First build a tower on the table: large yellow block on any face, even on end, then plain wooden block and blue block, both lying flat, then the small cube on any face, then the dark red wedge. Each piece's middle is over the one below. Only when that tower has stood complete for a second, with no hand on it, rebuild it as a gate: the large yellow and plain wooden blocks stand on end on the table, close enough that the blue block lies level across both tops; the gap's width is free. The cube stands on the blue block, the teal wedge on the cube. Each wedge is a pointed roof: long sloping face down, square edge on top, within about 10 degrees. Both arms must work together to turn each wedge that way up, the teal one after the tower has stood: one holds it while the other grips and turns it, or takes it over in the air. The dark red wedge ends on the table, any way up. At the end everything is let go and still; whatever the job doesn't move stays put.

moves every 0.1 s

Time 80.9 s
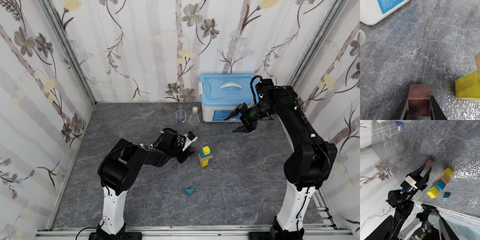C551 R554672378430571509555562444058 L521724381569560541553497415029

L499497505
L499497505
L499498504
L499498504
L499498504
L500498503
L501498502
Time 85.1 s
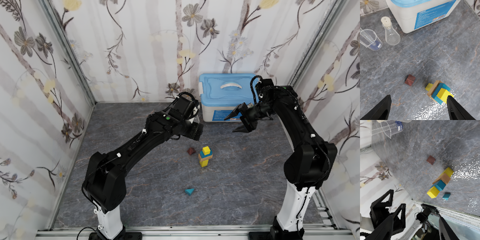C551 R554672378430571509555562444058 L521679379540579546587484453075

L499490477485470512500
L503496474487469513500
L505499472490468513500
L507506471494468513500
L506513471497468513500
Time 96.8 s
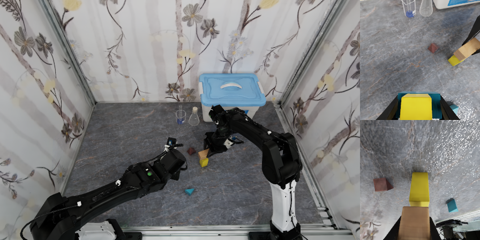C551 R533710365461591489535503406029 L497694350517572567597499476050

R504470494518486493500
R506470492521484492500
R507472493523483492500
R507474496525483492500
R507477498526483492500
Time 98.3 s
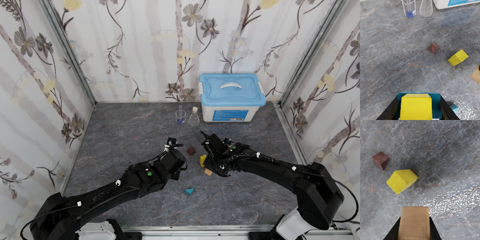C551 R538710351486592536587529460029 L497694350517572567597499476050

R496485515527487497500
R496483515526488497500
R496483515525488498500
R495482514523489498500
R495481514522490499500
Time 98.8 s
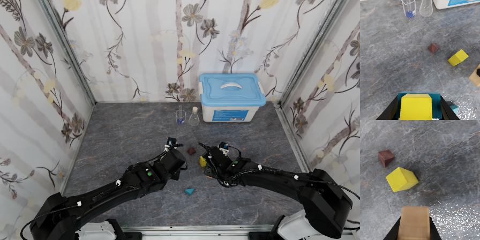C551 R539714351486585551594528481029 L497694350517572567597499476050

R494480514521491500500
R495480513520492500500
R495480513519493500500
R494480513519493501500
R494480512518494501500
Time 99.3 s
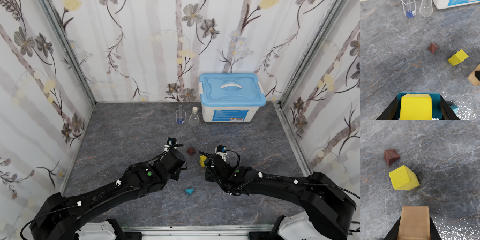C551 R539716351484579560597524495029 L497694350517572567597499476050

R494480512518494501500
R494479512517494501500
R494478512517495502500
R494478511516495502500
R494478511516495502500
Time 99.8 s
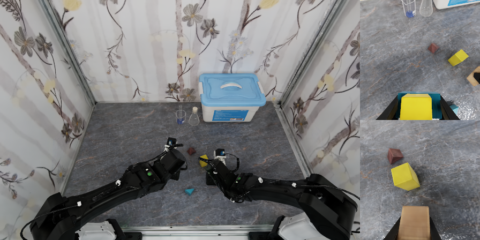C551 R540717350482573565598520505029 L497694350517572567597499476050

R494478511516495502500
R494479511516495502500
R493479511516495503500
R493478511516495503500
R493478511516495503500
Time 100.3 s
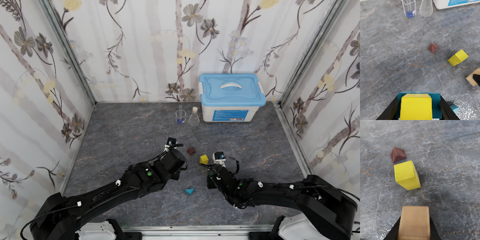C551 R540719350479568570598515515029 L496694350517572567597499476050

R493478511516496503500
R492479511515496503500
R492480511515496502500
R493482511515495502500
R494484511514495501500
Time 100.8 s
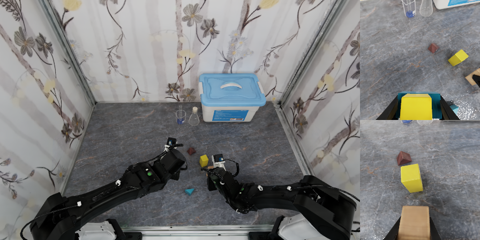C551 R539719351475562575597512523029 L496694350517572567597499476050

R494485511514495501500
R492484512514496502500
R492484513514496502500
R493484513514496502500
R493482513514496502500
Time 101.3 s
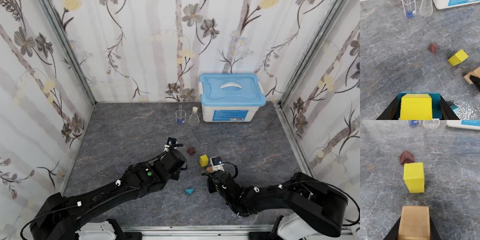C551 R539721351472557577595505531029 L496694350517572567597499476050

R494481512513497503500
R493481512512497503500
R493481511512497504500
R494482510510498504500
R495482509508499504500
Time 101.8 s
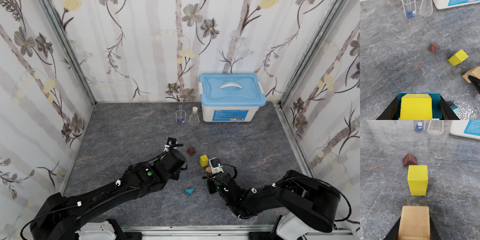C551 R538721352469552579593501536029 L496694350517572567597499476050

R495481510507500505500
R495482509506500505500
R495483509506501505500
R496485508505501505500
R496488506504500504500
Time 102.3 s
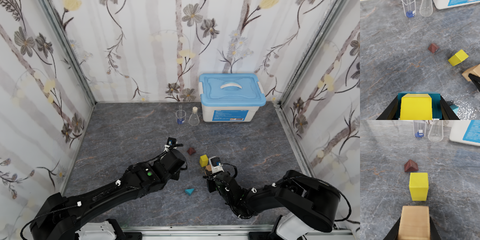C551 R537718353468548581593502536029 L496694350517572567597499476050

R498491504503501503500
R498494502
R498496501
R499497501
R499497501
R499498501
R500498501
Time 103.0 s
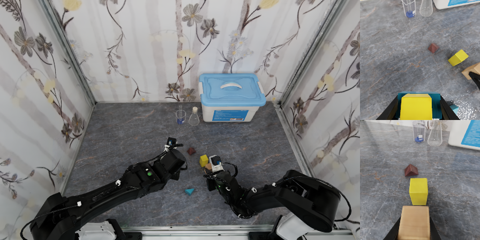C551 R537717354467546582593503536029 L496694350517572567597499476050

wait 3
R500500500500499499500
R500501500501498499500
R499502500502498499500
R499502500503497498500
R500505499502497498500
R501508498500498497500
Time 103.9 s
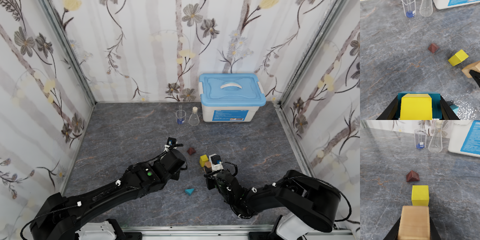C551 R536714356466542584593502537029 L496694350517572567597499476050

R503511497498498497500
R504512496498499497500
R503512496498499497500
R503512496498499497500
R502508497498499498500
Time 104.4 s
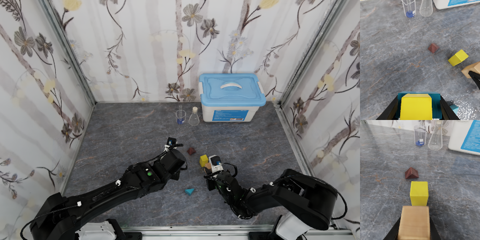C551 R537716355466544584593500537029 L496694350517572567597499476050

R500503498
hold
hold
hold
R500507505499500500500
R500513511498499499500
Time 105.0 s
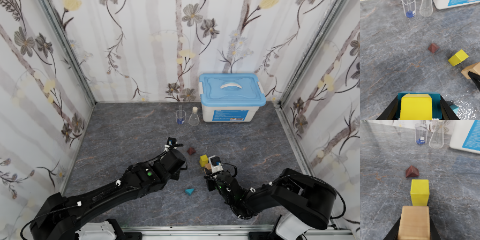C551 R537718355466545583593500538029 L496694350517572567597499476050

R500515510
R497508507
R492497505502499502500
R493497504
R495497503
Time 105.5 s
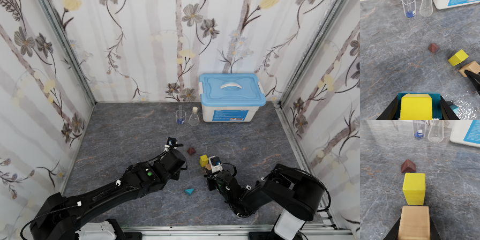C551 R538722357467547582593500538029 L496694350517572567597499476050

R495497503
R496497503
R496497503
R497498503501500501527
R498499502501500501527
R499500501500500500517
hold
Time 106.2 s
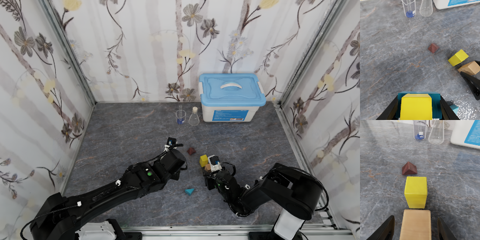C551 R537721358466546582593500538054 L496694350517572567597499476050

hold
hold
L508502502500504500500
L515504505500509500500
R504488493 L526507508500517500500
R506474486 L535507510500522500500
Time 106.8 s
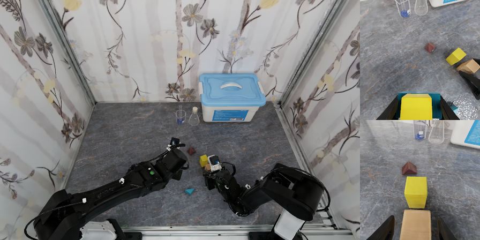C551 R537719357466546582593500538054 L500697351521573565595501469050

R506473487 L530503509500519499500
R507473482499495499500 L533501509501521498500
R511484477496490494500 L536501510501523497500
R511492479495491493500 L530501508501519497500
R503491476496486494494 L533503508500522498500
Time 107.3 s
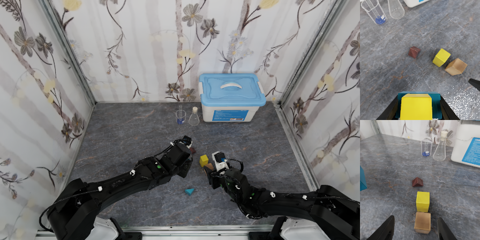C551 R536703352458541581589502545053 L510700354533574559586501449050

R499497472494482492494 L536502508500524497500
R495499464494478492494 L542502511501527497500
R492497458495476493500 L544504511501529497500
R489505455495475493500 L544505509501530497500
R488512455495476492500 L542504508501529497500
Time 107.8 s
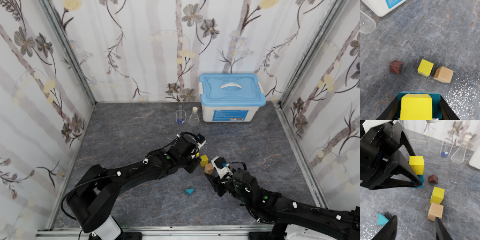C551 R533698341441545567575500566047 L523703359548574547569501428050

R491515464495480493500 L533501504501524497500
R494515468496483494500 L528501501500521497500
R496513472496486495500 L523501500500519497500
R495510473497487496500 L521503501500517497500
R496508477498489497500 L517505500499515498500
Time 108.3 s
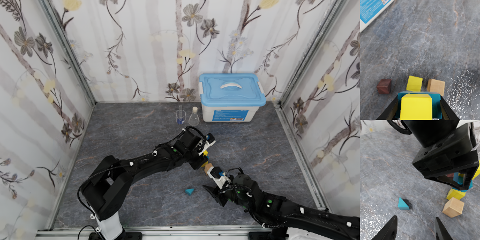C551 R530700331432550554562498579047 L532704361557574536553501415050

R498508482498491498500 L514504500499512498500
R498508485498492498500 L511504499499511497500
R498508487498493498500 L508506498499511498500
R498509487498493498500 L507508498499510498500
R498508487499493499500 L508509499499510498500
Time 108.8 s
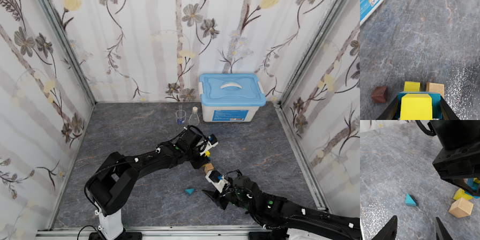C551 R528701327429551549556498583047 L534707361559574531545501411050

R498508489499493499500 L508506499499509497500
R499507491499495499500 L507502499499508497500
R499505493499496500500 L506499499500506496500
R500504494 L506498499500505496500
R500504495 L505499498499504497500
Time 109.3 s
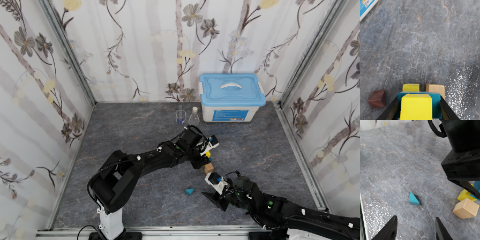C551 R528702326428552546552498585047 L535708361561574528541501409050

R501504496 L504499498499504497500
R501504496 L503500498499503498500
R500501498 L502500499
R500499499
R499498500
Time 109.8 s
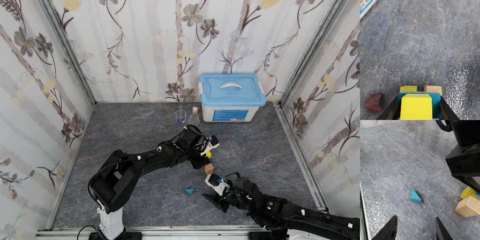C551 R528703325428553544551499586047 L536708360564573525538499408050

R499498500
hold
hold
L501509500500497499500
L503517500501494499500
L502520499500494499500
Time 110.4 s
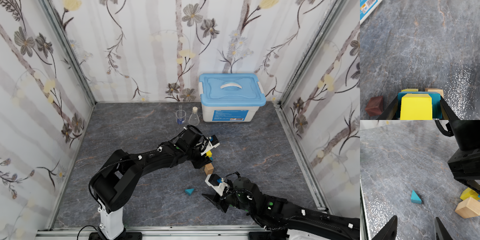C551 R528703325427552544551499586047 L537709362565571527540499408050

L499521497499495501500
L499513497499496501500
L499507497500497501500
L499506496500497501500
L498507495499497501500
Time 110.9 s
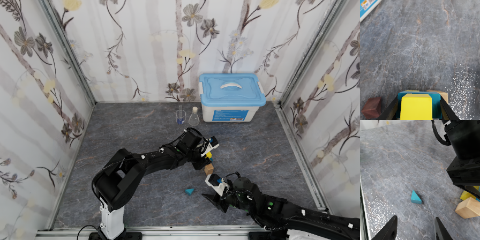C551 R528703325427552544551499586047 L538711362565570529541500409050

L497508495498497502500
L496508494498498502500
L497507495498498502527
L497505497499499501527
L498501499500499500517
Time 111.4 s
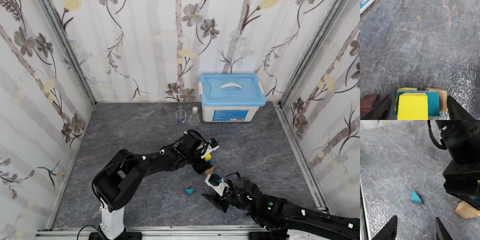C551 R528703325427552544551499586047 L537714361563572529543499410075

hold
hold
L501497500
L496483498
L491469496
L489464495
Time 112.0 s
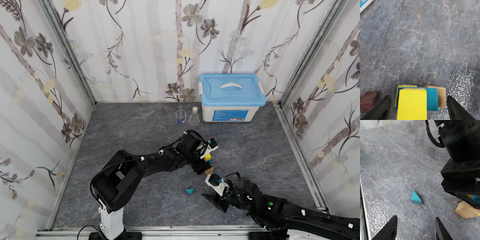C551 R528703325427552544551499586047 L536711360563572530544499410075

L482460490505502499500
L473465487509504498500
L473477488508504499500
R498502502500497499500 L468485487510505499500
R496505503500493499500 L468487487513507498500
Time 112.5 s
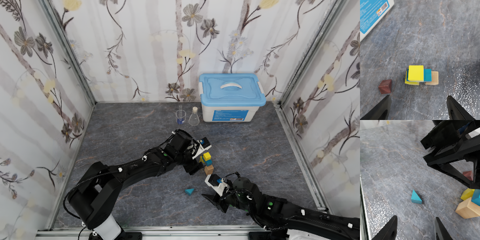C551 R527703324427553543550499587047 L526702356565568535543506410075

R494506505499491498500 L462488483515508498500
R494502505500492500500 L474484489514508497500
R491499504501489501500 L477481490516509496500
R488495506502486502500 L475482488517509495500
R487497508502484502500 L466486483517509496500
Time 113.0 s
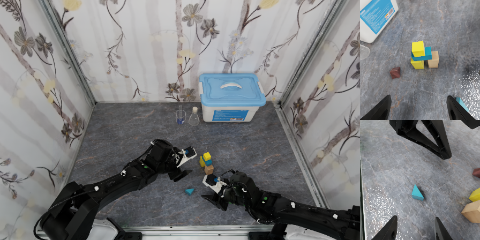C551 R527709326425558533541500591047 L511700350568561541539518410075

R487492506502486503500 L476486487514508496500
R485492505503485503500 L478484488516510496500
R485492506503484503500 L477486486516510496500
R486495508502484502500 L471489483516510497500
R488495506502487502500 L479488485513509497500
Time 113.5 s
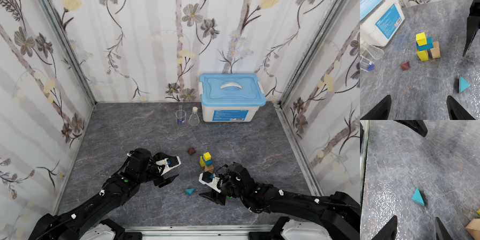C551 R524711328422559521526501596047 L498696346572550547536532412075

R487497505502484502500 L485489487512510498500
R487500506501482502500 L488494488511510498500
R489501508501483501500 L489498488509508499500
R490502504501483501500 L495498491506507499500
R492503499500483501500 L501495494505507499500
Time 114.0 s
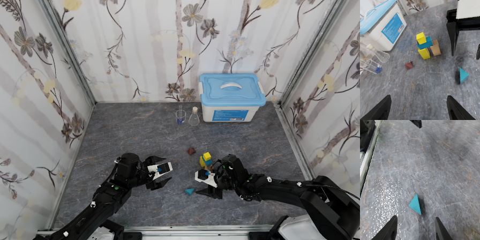C551 R520713331419558508509500600047 L493695344576544548532539414075

R493505497499484500500 L503495496503505499500
R495505497498486500500 L502496497502504499500
R496505497498487500500 L502497497502503499500
R497506497497488500500 L502497497502503499500
R498506496497489499500 L501497498502503499500
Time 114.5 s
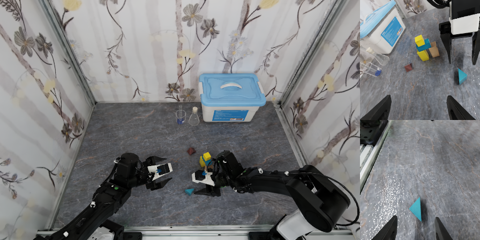C551 R517716331419559496494500600047 L494694343577543547530541414075

R499504496497492499500 L501498499
R500501496497494500500
R501499497497497500500
R501499498497498500500
R501499499497498500500
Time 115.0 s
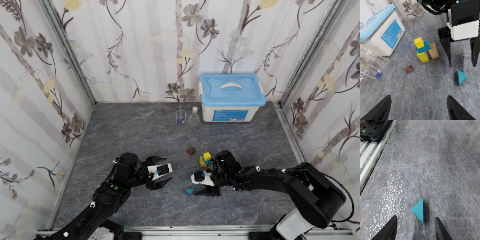C551 R517717330420559492490500599047 L494694343578542546528542414075

R501499499497498500500
R501499500497499500500
R501500499
hold
hold
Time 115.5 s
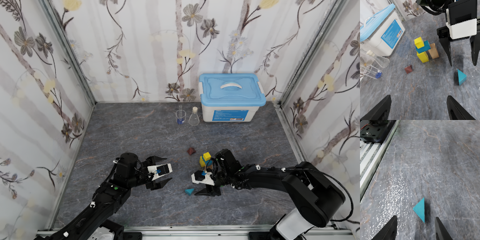C551 R517717330420559489488502599047 L494694343578542546528542414075

hold
hold
hold
R493513502499500500500
R487527502498499500500
R484531501
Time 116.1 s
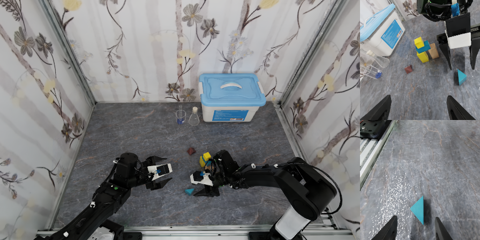C551 R516723330421560487488506599047 L494694343578542546528542414075

R484525500
R485509502503500504500
R489503503503501504500
R493501503503501502500
R495500500
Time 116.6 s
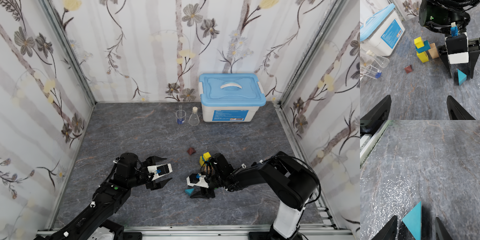C551 R513728331420559487487505599047 L494694343578542546528541414075

R497501499501500500494
R498501499501501500494
R498501499500501500489
R498501499500501500489
R499502499500501499489
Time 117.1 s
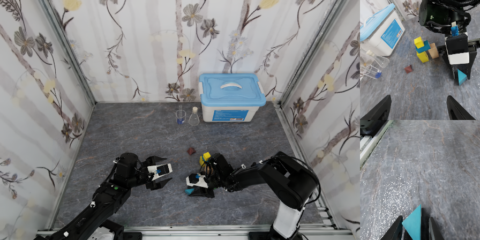C551 R512727331420558487487505599031 L494694343578542546528541414075

R500503499500501499489
R502503499500501499489
R502503499500500499489
R502503499500500499489
R502503499500500499489
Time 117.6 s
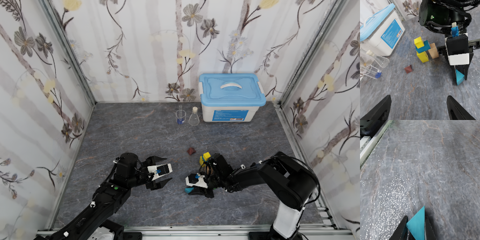C551 R512727331419558487488504599020 L494694343578542546528541414075

R502503498500500499494
R502503499500500499494
R502488499499500499494
R502473499498500498504
R502470500
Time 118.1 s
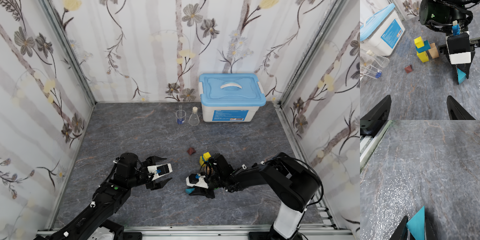C551 R513726330421559487488507599020 L494694343578542546529541414075

R499464504493502498500
R498465506487504498500
R499465506481506496500
R500463504478507496500
R500460504476507496500 L503497494503505498500
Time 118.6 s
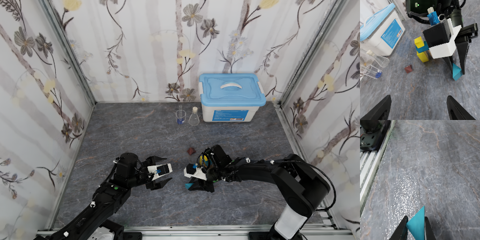C551 R512717332424562482495522597020 L494694343578542546528542414075

R501459503474507496500 L506494489506510495500
R501459502473507496500 L511489482509516491500
R502461500472508496500 L514483479513520488500
R502465498471508495500 L520480480515522486500
R503468498470507495500 L523480483516523486500
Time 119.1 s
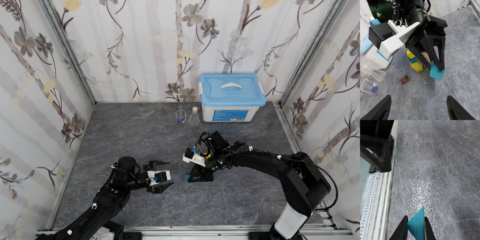C551 R511705335425561473507547588020 L497693338588531536519546413075

R502469499471507495500 L522483490515521487500
R503470498473507496500 L520484494514518489500
R503473496477505497500 L515485495512515491500
R502475496480504498500 L511483495511511492500
R501478498483504499500 L507486494508508495500
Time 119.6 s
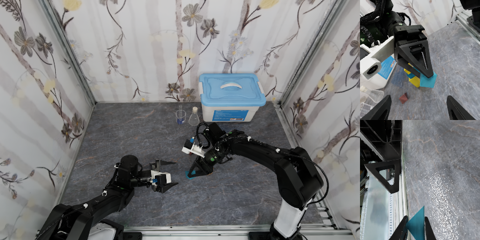C551 R512699336427558464517566573020 L503691337595519524511553416076

R501478499485504500500 L505489495506505497500
R500478499486504500500 L503493495504504498500
R500478500487503501500 L503495495502503498500
R499479501486504501500 L502496495502503499500
R498481501485504501500 L502498496
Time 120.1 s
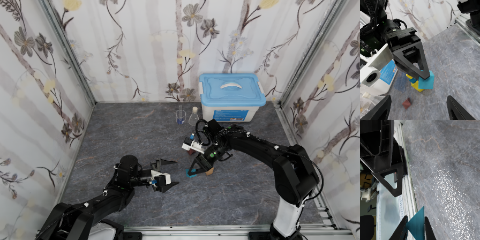C551 R512695336428556460522574563020 L504689337596516522510556418076

R499483500488503501500 L501499497
R499485499492502502500 L500499498
R499485499494502503500
R499485500496501504500
R499485500497501504500
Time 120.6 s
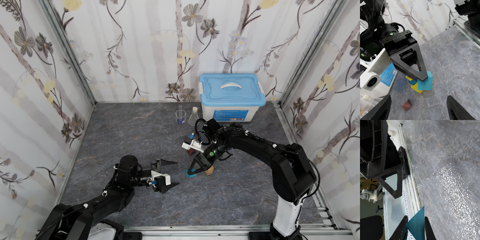C551 R512695336428554457525578557020 L504689336597515521509557418076

R499486500497501504500
R499487501498501504500
R499490501499500503500
R499493500
R499496500
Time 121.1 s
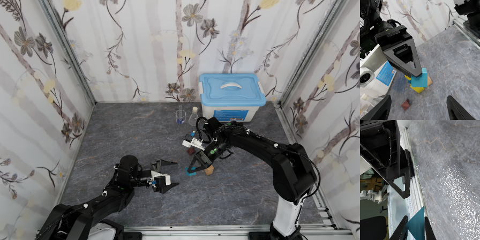C551 R512691336426551457523580555020 L504689336597516521509556418076

hold
hold
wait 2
L514502504498499499500
L527504507496498499500
L532504510496497499500
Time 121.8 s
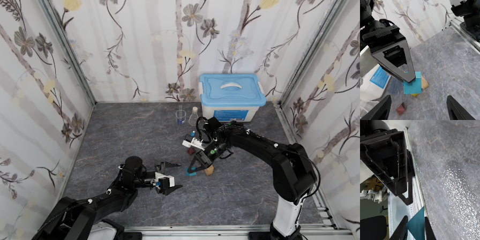C551 R512691336426551456523581555020 L507691334597517518506554416076

L527498517498494498500
L517491519502493497500
L511491517502494497500
L505493513501495498500
L504494510501496498500
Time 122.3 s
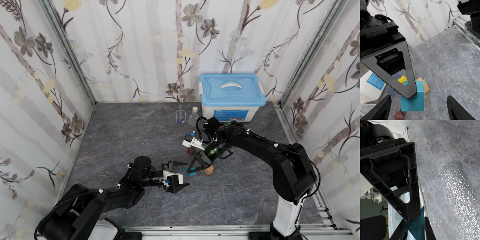C551 R512691336426551456522580555020 L514692336596517520508552415076

L503494508501497498494
L503495507501498498494
L502495507500498499489
L502496507500498499489
L502496506500498499489
